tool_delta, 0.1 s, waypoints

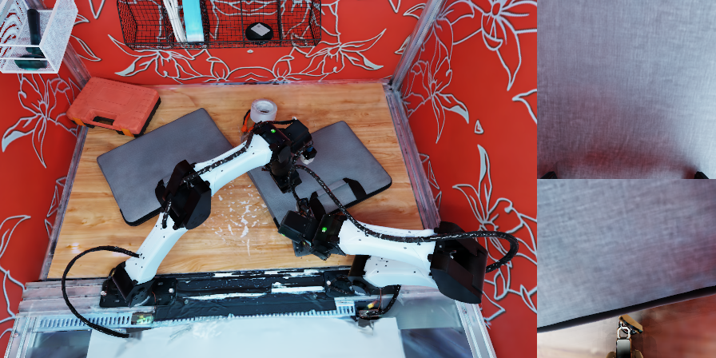R 119 894 280, -6 95 29, 98 0 22, 7. L 58 866 467, 17 98 8, 50 -1 -86, 75. Camera 916, 1 88 48, 100 -1 0

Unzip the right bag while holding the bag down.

R499503500501501499493 L499502507501500500501
